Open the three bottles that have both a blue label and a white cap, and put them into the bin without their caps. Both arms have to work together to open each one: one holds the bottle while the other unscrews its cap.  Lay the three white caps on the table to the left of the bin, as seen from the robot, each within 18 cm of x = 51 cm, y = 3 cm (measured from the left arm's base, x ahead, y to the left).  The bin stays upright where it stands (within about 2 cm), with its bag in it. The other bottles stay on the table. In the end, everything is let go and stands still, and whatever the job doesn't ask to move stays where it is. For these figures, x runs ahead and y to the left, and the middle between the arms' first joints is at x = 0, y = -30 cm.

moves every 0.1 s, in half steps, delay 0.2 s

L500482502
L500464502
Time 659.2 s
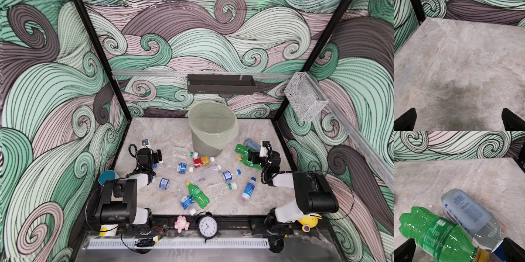C550 R595703386498541591600503500095 L434702382483548586598500519094

L500436500494492485495
L502410502490484472495
L503428492473460446491
L506472473454442425494
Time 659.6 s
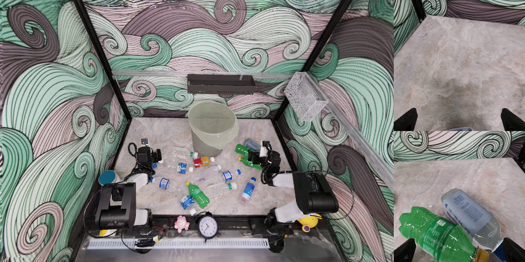C550 R595703386498541591600503500095 L433697382483550585598498521092

L505522448434416412491
L507548432422398408494
L505554422419378418491
L502548411419364430493
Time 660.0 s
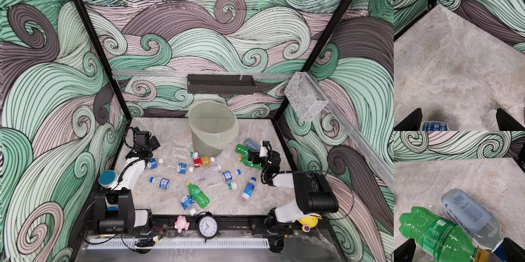C550 R595703386498541591600503500095 L434685384483567572583470547081

L499536405422354451492
L498526401424350467495
L495518404433368487500
L493510406441386502500
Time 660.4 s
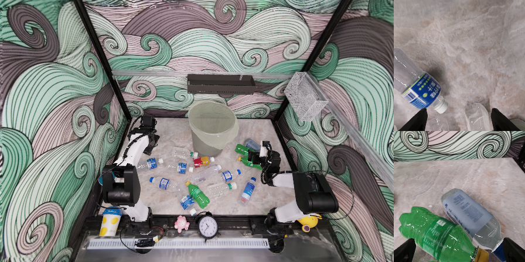C550 R595703386498541591600503500095 L437690381482593532527474593071

L492500416456424508500
L491492434470454510500
L489490448481476509500
L491490462485488508500
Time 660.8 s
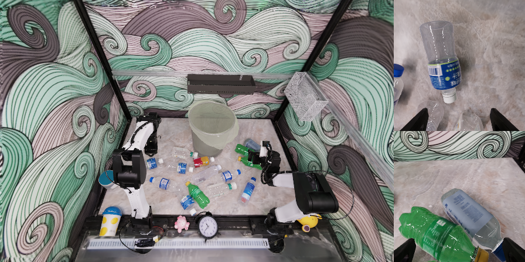C550 R595703386498541591600503500095 L437693375480598500477495597069

L492490471487494508500
L491490475489498509500
L493492479489500507500
L494496483491500505500
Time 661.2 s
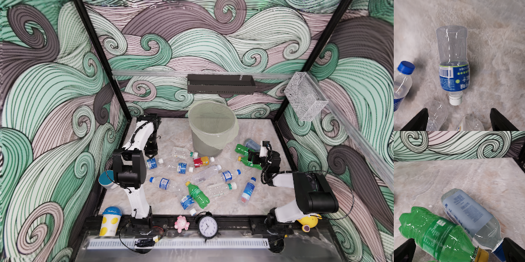C550 R595703386498541591600503500095 L437692371478597495470498595069

L497498490494500501500
L499502494
hold
hold
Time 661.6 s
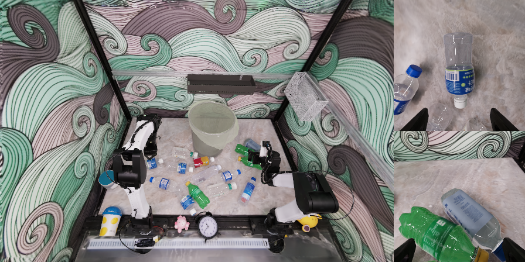C550 R595703386498541591600503500095 L436691369476597491470501595069

hold
L499522504500500500516
L499542506500498500516
L497578508500494500509
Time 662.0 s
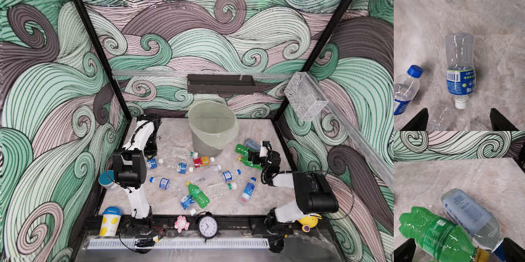C550 R595703386498541591600503500095 L436691369476597491470502595073

L497604510502492500500
L498606514504492499500
L499598520510494499500
L499582522512496500500
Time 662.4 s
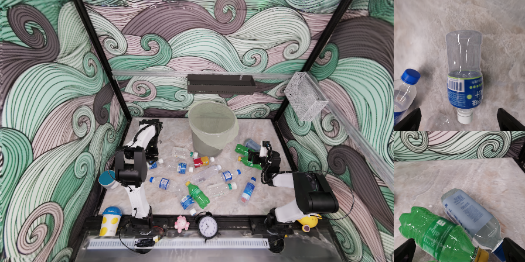C550 R595703386498541591600503500095 L436703367476596486469506595084

L499576518512496498500
L500562516510498499500
L500552512508498499500
L500532512508498499500
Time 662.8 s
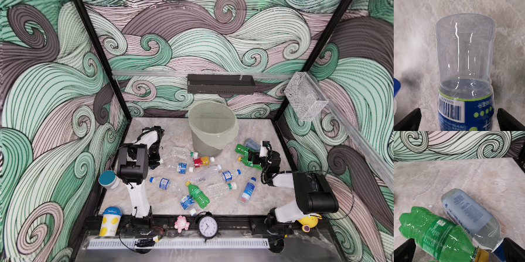C550 R595703386498541591600503500095 L436716368476596487467505594084

L499518508506498499500
L499510506506498499500
L500508502
L500508500
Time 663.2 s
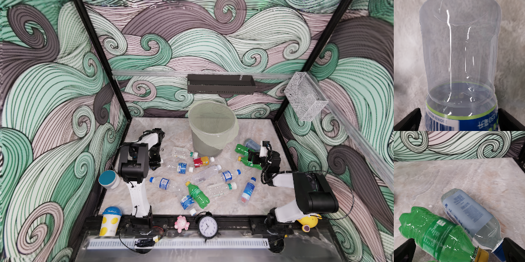C550 R595703386498541591600503500095 L436720369476596489467503594084

L500506498
L500504500
hold
hold
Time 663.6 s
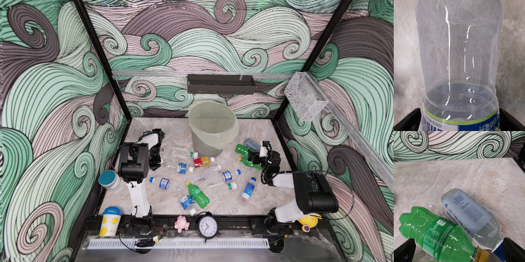C550 R595703386498541591600503500095 L436721369476596489467502594084

hold
hold
hold
L500498498500500500460
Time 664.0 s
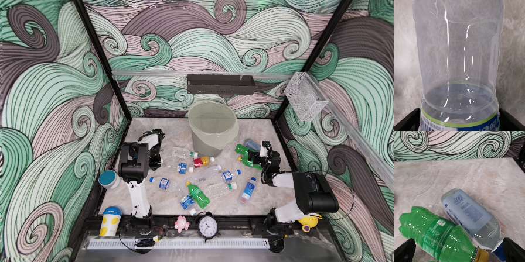C550 R595703386498541591600503500095 L436721369476597490467501594084

L500498498500500500460
L500498500500500500460
L500498500500500498460
L500498500500500498460
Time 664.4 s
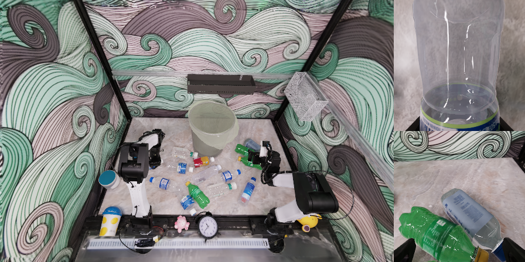C550 R595703386498541591600503500095 L436721369476596490467501594061

L500498500500500500460
R499482492 L500478500
R500464486 L500458502
R491426460 L506414501500506498490
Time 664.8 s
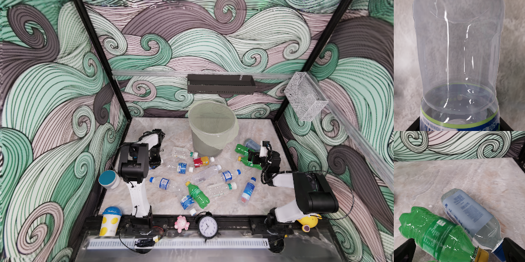C550 R595703386498541591600503500095 L436721369476596490467502594061

R484398439 L512376502501512496490
R461404406 L534372487497544492490
R444430383488502500500 L555386467488572486490
R433470375483498508500 L584424447480612483490
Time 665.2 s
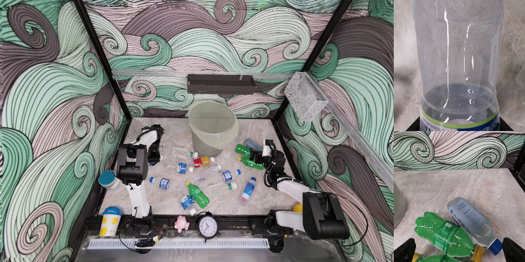C550 R593689380497536593600502502095 L436710371477597493469499595061

R440494379478496511500 L602446446478638481490
R445510403480480526500 L610458447480654481490
R440514425483464538500 L610464447482660481490
R429512446487444549500 L608468450486664482490
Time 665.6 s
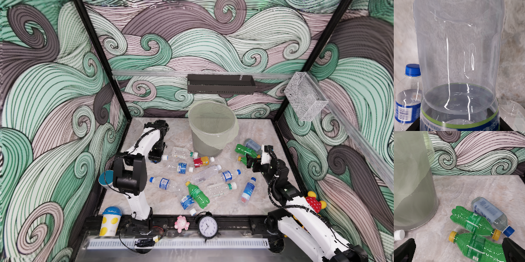C550 R579677361486533593599507512095 L449697365482598499519504598061

R406514453488424557500 L608468450490666482490
R386504452492406559495 L608468452494668483490
R370476450501392563495 L610466453498668484490
R363456442510382560500 L611464455502668484490
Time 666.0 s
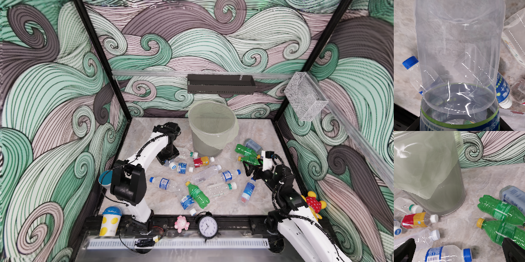C550 R571679354459533585590529532094 L466691357493600503584504555061

R366444435514378557500 L611462457506668483490
R376434430521380549500 L614456461513668482490
R389430426526382542500 L616452464517666478490
R415434432528402532500 L618448464521666477490
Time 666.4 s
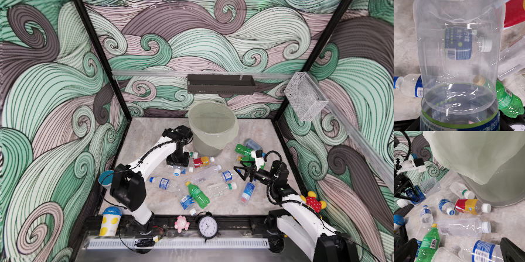C550 R553682349416520551552555565090 L482688349503600502597498476061

R439430443533422525500 L618448464522666475490
R469438461532452517500 L605456468521648477490
R485456474523472509500 L593466473519630478490
R496470483515484506500 L565484483512590486490
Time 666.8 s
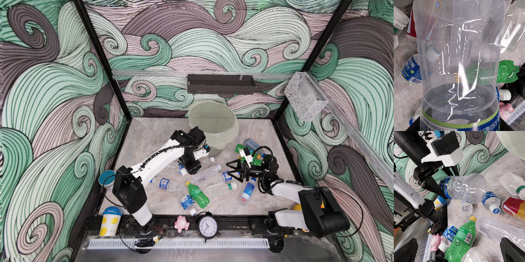C550 R540678342401504509510558581090 L499681343515599503550495414061

R497480492510490503500 L547490492508560489490
R497484495508494503500 L532492500505534491490
R498488498504496501500 L528492502503522490490
R498492500 L526494502503514490490
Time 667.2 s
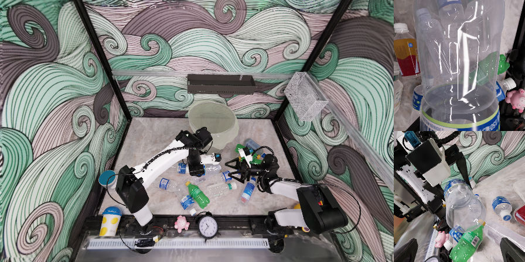C550 R539675340400501502502552585090 L506678339520598500510498400061

R498496500 L526494502501510492490
L526494504501508492490
L526494504501508492490
L522494503501506492490
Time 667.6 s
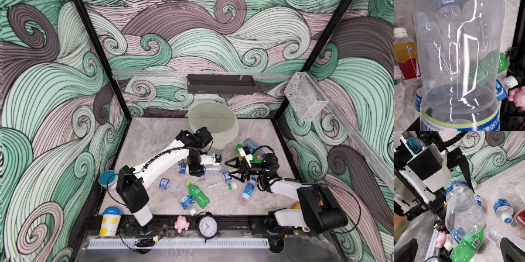C550 R538673340400500500500551586090 L506678339521598500505499400061

L516496502501504494490
L510498503
L507498505
L503500505
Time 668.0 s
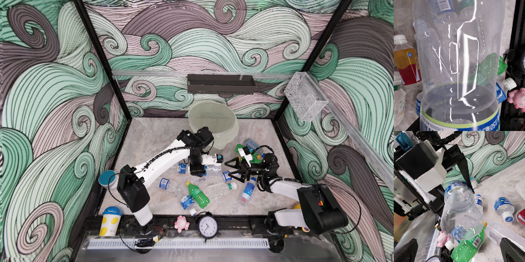C550 R538674339400501500500552585090 L508678339523597499502498400061

hold
hold
hold
hold
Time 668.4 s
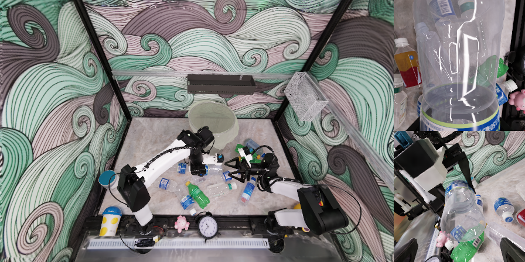C550 R538674339400501500500552586090 L509678340524597499502499400061

R488502500
R476504501
R449506501
R432510509
R434510513500506502500
R447506519500510502500
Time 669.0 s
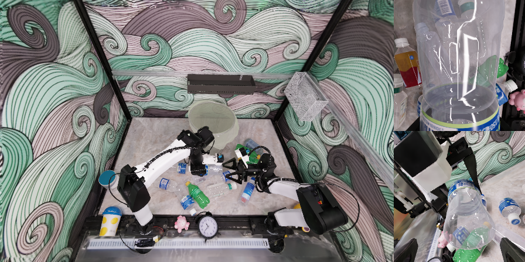C550 R533674337400501496497552586090 L509678340524597499502499400061

R471500522502512502500
R487496520502510502500
R498498516500508502500
R500502512498506502500
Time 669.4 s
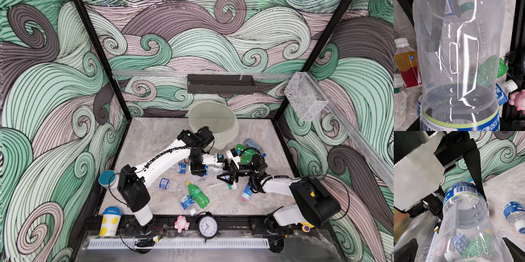C550 R525675337400501496497551586090 L509678340524597499502499400061

R501502510
R501504510
R501504506
R499502504
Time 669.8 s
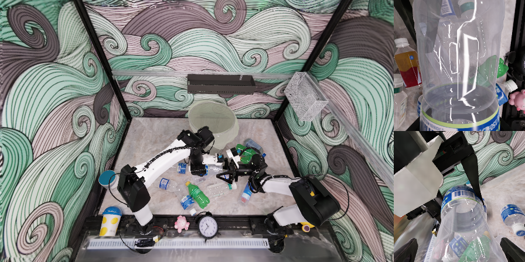C550 R524675338400501498499550586090 L509678340524597499502499400061

R500500502500502500460
R500502500500500500460
R500502500500500500460
R501500496500498500460
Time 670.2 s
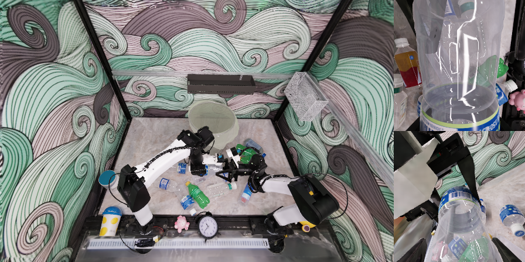C550 R524675339400500500500551586065 L509678339524597499501498400061

R501500496500498500460
R501500496500498498460
R501500496 L498500502500500500535
R501500496 L498500500500500500535
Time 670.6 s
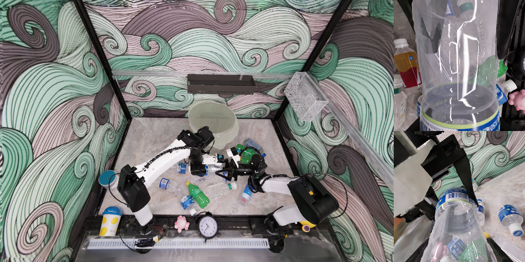C550 R524675340400500501501551586058 L509678339524597499501498400061

L500500500500500500529
hold
R500496498
hold
